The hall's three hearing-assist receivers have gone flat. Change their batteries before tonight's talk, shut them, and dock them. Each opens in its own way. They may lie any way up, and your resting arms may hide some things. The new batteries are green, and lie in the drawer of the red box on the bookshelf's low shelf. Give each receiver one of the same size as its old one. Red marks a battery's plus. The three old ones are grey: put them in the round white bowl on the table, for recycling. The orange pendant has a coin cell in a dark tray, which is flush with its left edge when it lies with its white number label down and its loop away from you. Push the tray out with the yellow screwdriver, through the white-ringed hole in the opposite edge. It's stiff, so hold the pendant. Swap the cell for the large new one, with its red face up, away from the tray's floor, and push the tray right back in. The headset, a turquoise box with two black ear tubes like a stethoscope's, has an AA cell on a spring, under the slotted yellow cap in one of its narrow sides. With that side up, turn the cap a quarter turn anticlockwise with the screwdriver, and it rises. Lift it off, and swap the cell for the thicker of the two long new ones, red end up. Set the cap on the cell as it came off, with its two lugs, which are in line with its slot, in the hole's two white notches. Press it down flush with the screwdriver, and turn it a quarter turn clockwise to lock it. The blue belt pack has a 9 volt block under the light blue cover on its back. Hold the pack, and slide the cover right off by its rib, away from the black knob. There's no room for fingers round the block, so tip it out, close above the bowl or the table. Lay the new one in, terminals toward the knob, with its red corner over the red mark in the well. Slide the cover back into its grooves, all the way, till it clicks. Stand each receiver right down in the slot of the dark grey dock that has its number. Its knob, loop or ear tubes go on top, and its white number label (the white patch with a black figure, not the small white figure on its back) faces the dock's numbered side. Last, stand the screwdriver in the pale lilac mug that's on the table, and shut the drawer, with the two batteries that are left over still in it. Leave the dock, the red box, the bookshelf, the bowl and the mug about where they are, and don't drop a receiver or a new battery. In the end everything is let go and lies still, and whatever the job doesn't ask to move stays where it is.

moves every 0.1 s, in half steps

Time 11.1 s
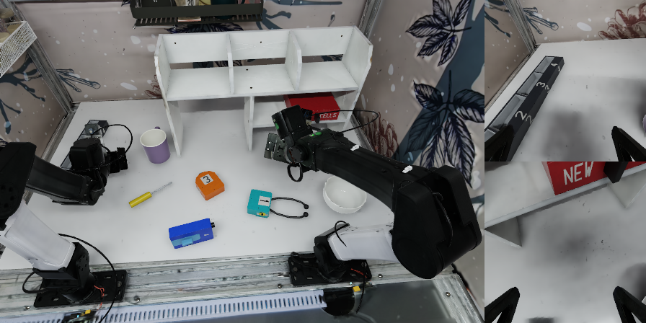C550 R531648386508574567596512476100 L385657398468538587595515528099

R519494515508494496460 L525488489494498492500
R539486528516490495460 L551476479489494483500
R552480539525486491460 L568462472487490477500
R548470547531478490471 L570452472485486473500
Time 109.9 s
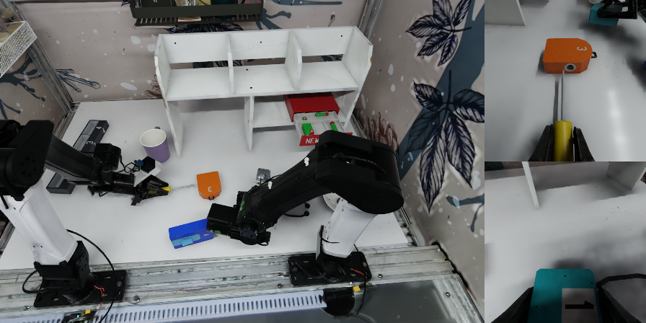C550 R509667361519552583597500478064 L437673372586549517520499402019

R500494504
hold
hold
hold
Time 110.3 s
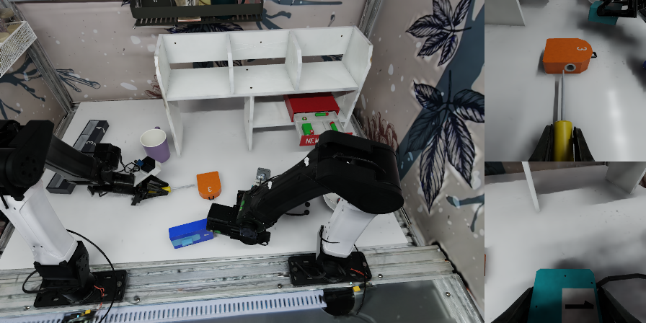C550 R509666361519551584597500478064 L437673372586549517520499402019

hold
hold
R494496496484500503490
R490492493468500506490
R485488489453500511490
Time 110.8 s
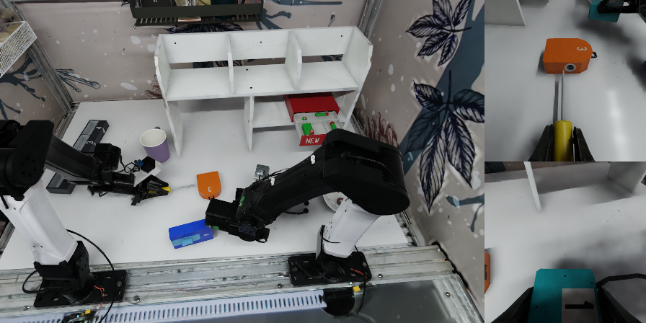C550 R508664362518555581597502477064 L437673372586549517520499402019

R485492483443500513490
R487502475437498509490
R490508469434496506490
R488510465431494508490
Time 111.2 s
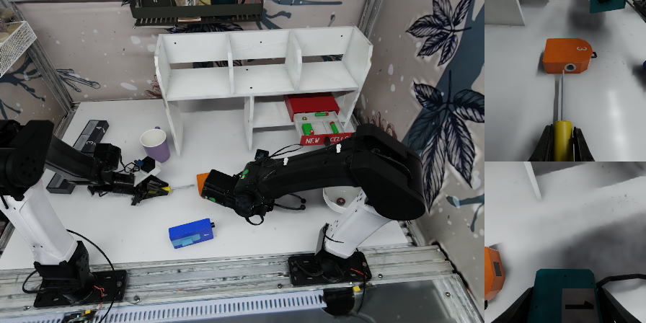C550 R506660362516571568597503475064 L437673372586549517520499402019

R486508463431494512490
R482506461431494514490
R480506459431494516490
R478510457431494518490
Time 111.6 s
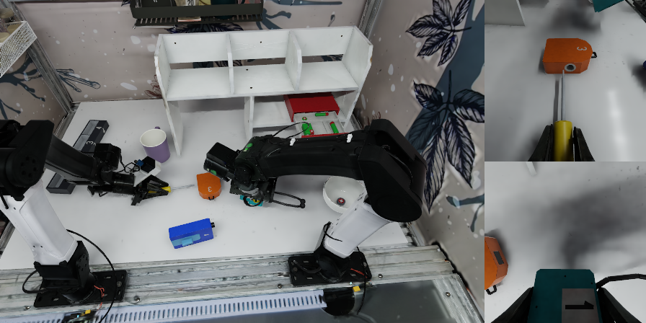C550 R504658361511589544596501473064 L437673372586549517520499402019

R478518455429494518490
R478524455429494516490
R477524453429494518490
R473522452431494522490
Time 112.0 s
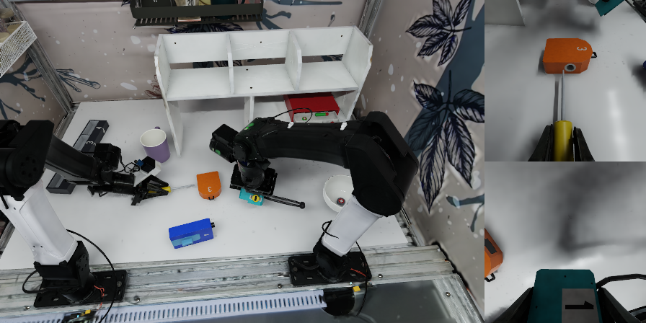C550 R504660359507598518596499472064 L437673372586549517520499402019

R473518452431494524490
R471516452431494524490
R471512452430496526490
R469510452430496526490
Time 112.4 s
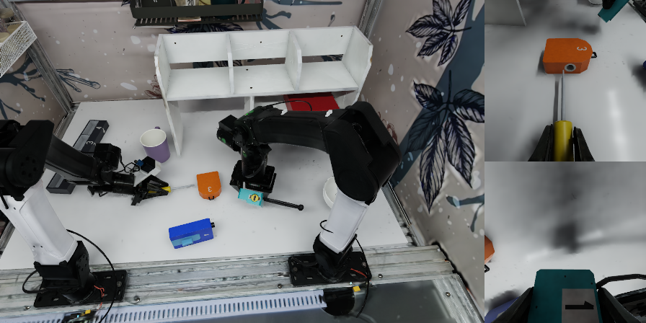C550 R503662357500600491596497473064 L437673372586549517520499402019

R471506450428498526490
R471504450430498526490
R473504450432500526490
R475508453445502523490
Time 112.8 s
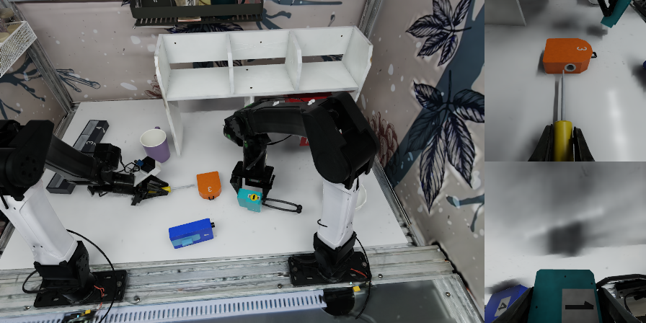C550 R502665356495595470596497474064 L437673372586549517520499402019

R476512455455502520490
R478514459465502516490
R480516465471504514490
R482514467475506513490
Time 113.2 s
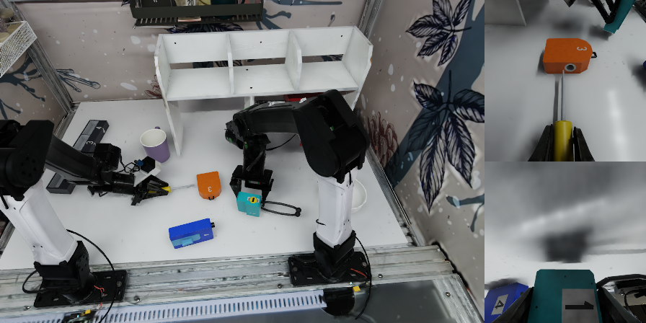C550 R501668354493591460597497476064 L437673372586549517520499402019

R484516469477506513490
R484520469479508511490
R486522469479508511490
R486524469479508511490
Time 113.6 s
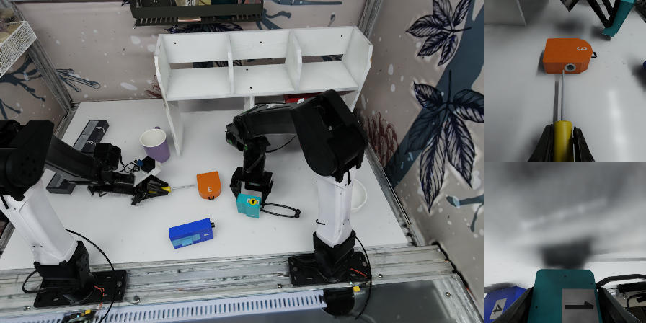C550 R501670354492591460597498476064 L437673372586549517520499402019

R484522471479508511490
R484520471479508511490
R484514471479508511490
R486508469477508511490
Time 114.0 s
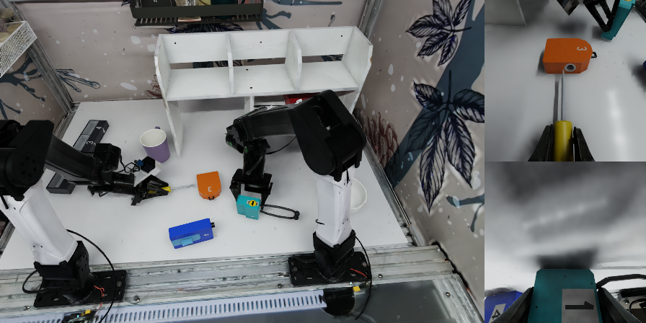C550 R501672354492591460597498476064 L437673372586549517520499402019

R486508469477506509490
R488508469479506509490
R488506471481506509490
R491506475484504507490
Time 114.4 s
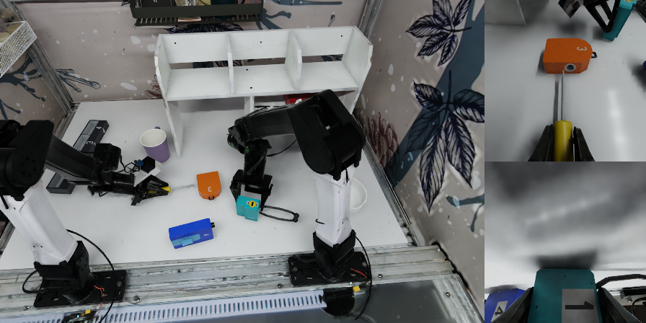C550 R500672354489589457597499474064 L437673372586549517520499402019

R491504477486504505490
R491504479488502503490
R495504484490502503490
R497504486492502502490
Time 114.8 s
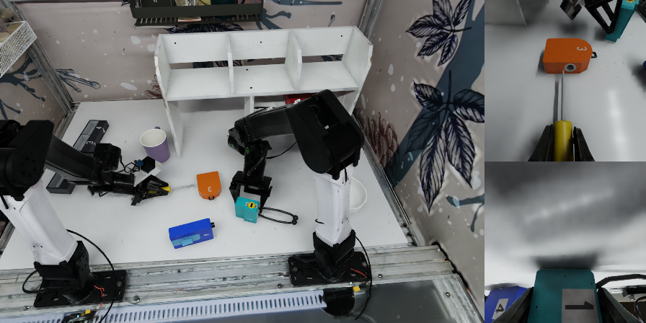C550 R499672352487587453596500473064 L437673372586549517520499402019

R497502488
R498502494
R500502496
hold
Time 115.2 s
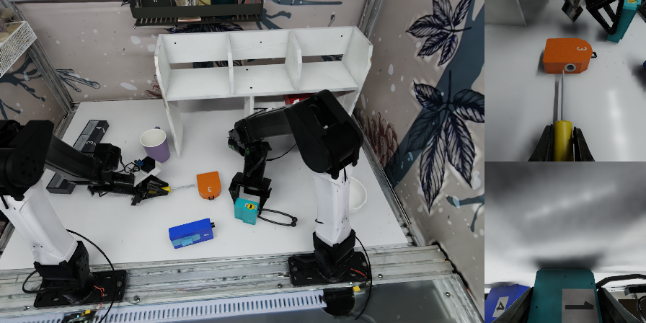C550 R499672351485586452596501472064 L437673372586549517520499402019

hold
hold
R502502498500500498523
R502502498500498498523
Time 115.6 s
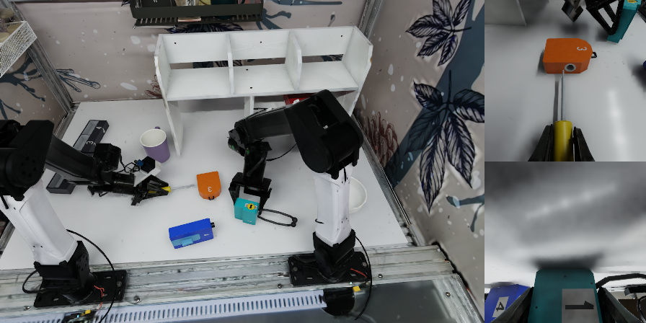C550 R499673351486586451596500473075 L437673372586549517520499402019

R502502498500500498521
R500496506
R498492508
R498492508
R498492506
R498492506
R501484518
R504474528
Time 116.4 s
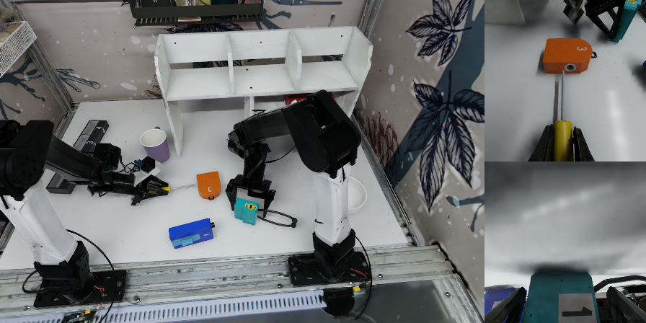C550 R499673351487586450596499473085 L437673372586549517520499402019

R506460534
R508452532
R511442523
R513434515
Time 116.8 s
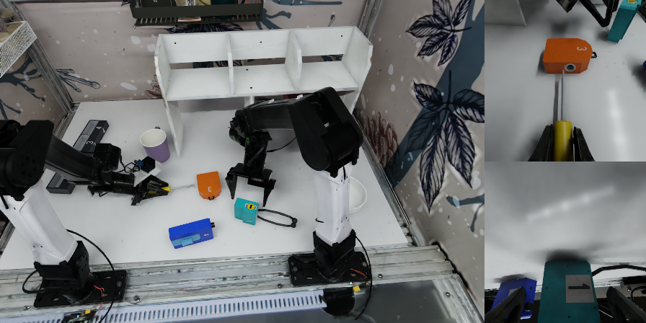C550 R499667356486587452596500471085 L437673372586549517520499402019

R512442509500492504500
R510454503504492506500
R508450500511484519500
R502440506520478529500
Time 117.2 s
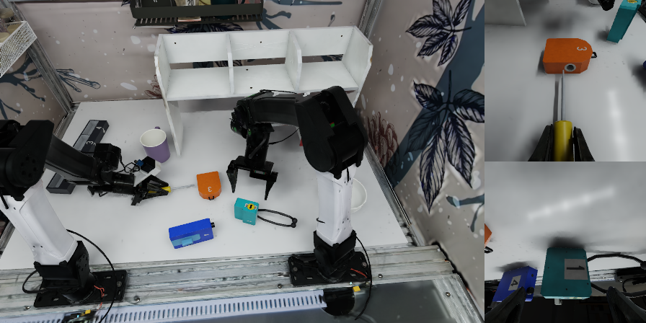C550 R500660357484588454597504475085 L437673372586549517520499402019

R499432512526474537460
R495428512528472542460
R493432512528472544469 L500476494502508502490
R489432511528470544489 L501452488504516502490
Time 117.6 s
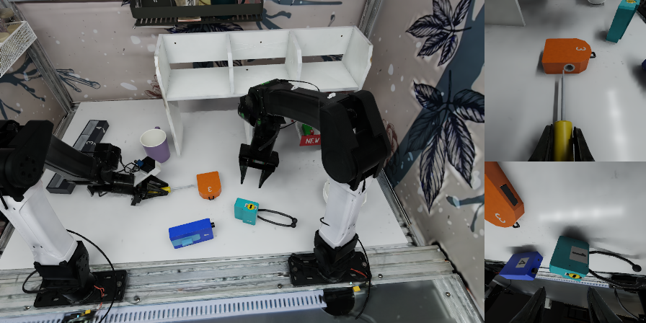C550 R501651359475590464597521486042 L437673371585549516519499402019

R487432511528470546494 L501428486506524502490
R485430513530468546500 L501418484508528500490
R483426515531468548500 L502422470502530500490
R483422517533468550500 L502426458498530500490
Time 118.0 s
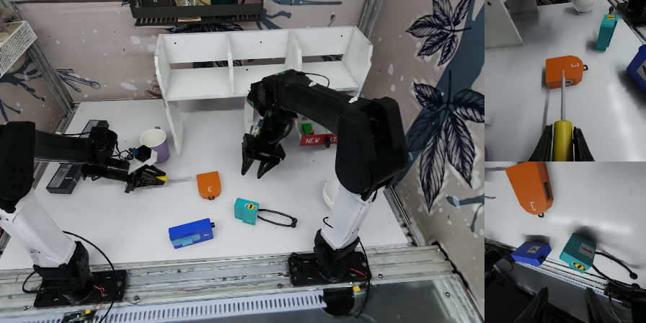C550 R501643360463588471592539502037 L437661373586550511508508401019

R481422517533468550500 L508426454496532500490
R481422517533466550500 L514424457498530500490
R475426517533466550500 L522424461502528500490
R469428514535466552500 L526424461504526500490
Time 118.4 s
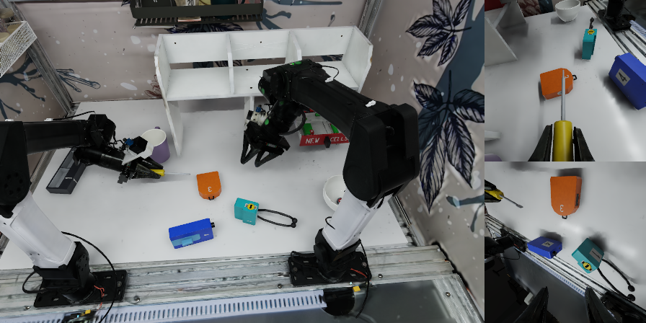C550 R499632363448582478580556522037 L438649370586552500493512401019

R461434512535466552500 L536426466506524502490
R455434514537466554500 L541428474506520502490
R445440515541466554500 L545432480508518504490
R437442519543466556500 L545436486510514507490
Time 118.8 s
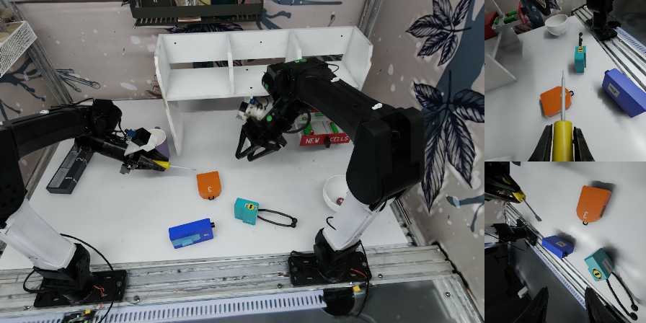C550 R495627363436574478563566539037 L445638367586551495482520404019

R433446518543468556500 L545440490510512507490
R431450514541466556500 L544442492510508509490
R433456510539468554500 L542444494510506509490
R439460509535470550500 L536452498509506511490
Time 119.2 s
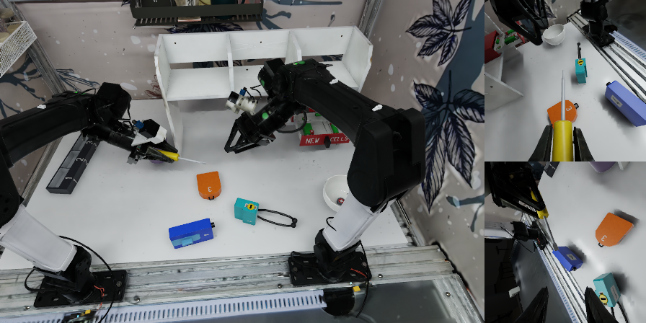C550 R489623364426564480546570555037 L452630366585553493476527407019

R447462509532474544500 L528458500508504508490
R460466508526480535500 L516474501504500508490
R464470506524482531500 L512482499502500508490
R468476504520484529500 L512484499502500508490
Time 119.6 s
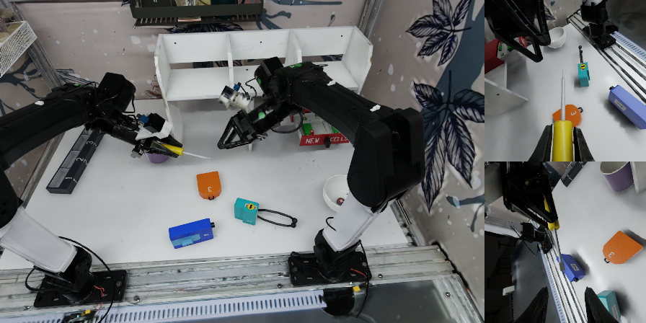C550 R483620365420556480531569565037 L456624366584555493473530409019

R468478504519484527500 L516478499504502506490
R470478504519484527500 L514478501506502506490
R472478504517486525500 L512480501504502506490
R472480504517486525500 L512482501504502506490
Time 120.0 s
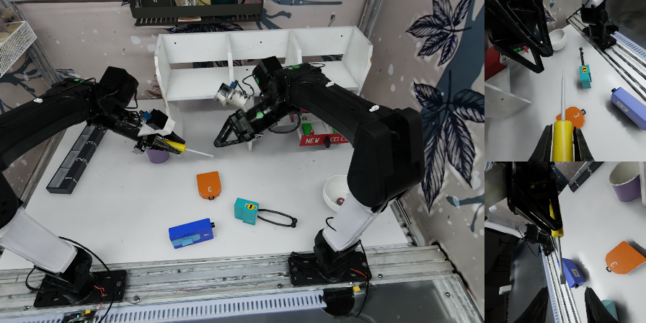C550 R481618366417552479524567570037 L458621366583555494471533410019

R472482502515486523500 L514482499504502506490
R476484503513488521500 L512488499502500506490
R480486503511490519500 L506494500
R484488503509490517500 L502496502
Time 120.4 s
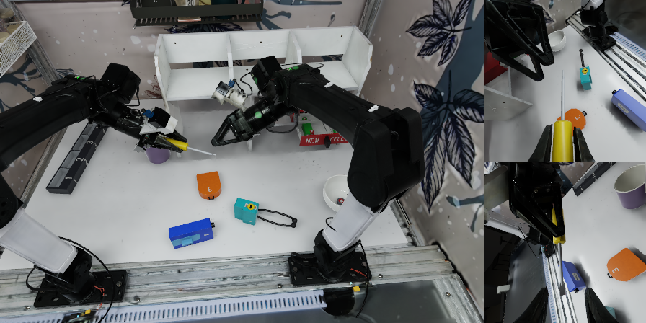C550 R480617366416549479520566572037 L460620366583556493470533411019

R484490503507492514500 L502496502
R486490503507492514500 L502496502
R486490503507492514500 L502496502
R488494501505494510500 L502496502
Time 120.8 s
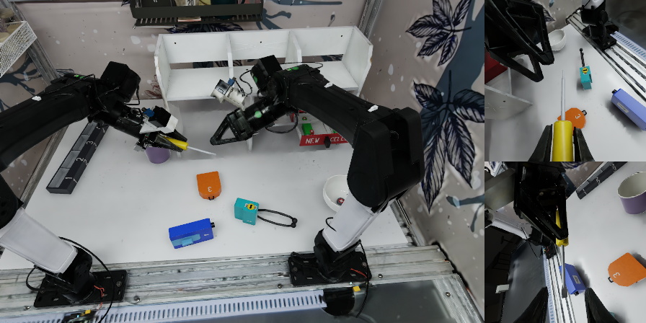C550 R479616366414546478516565574037 L460619366582557494470533410019

R490498501504496506500
R494500502
L500504500
L500504500
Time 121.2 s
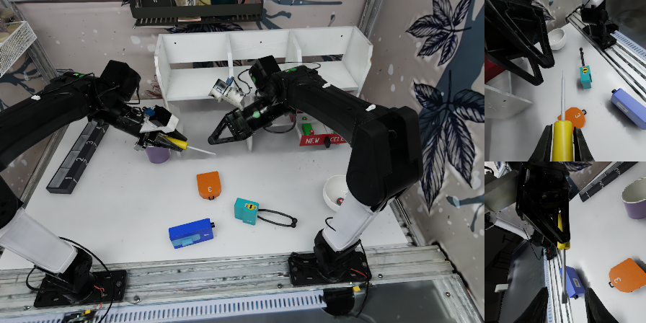C550 R478616366413544477513564575037 L460619366581558494470533410019

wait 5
R496504500502500500500
R490506499504500500500
R486508501506502502500
R482506503508502502500
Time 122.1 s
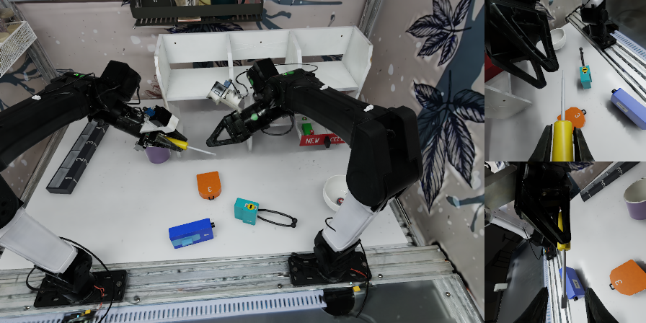C550 R476618365413544476512564576037 L460619366581558494470533410019

R478506505510504503500
R474502507514506505500
R472504504512506503500
R474498505510508503500
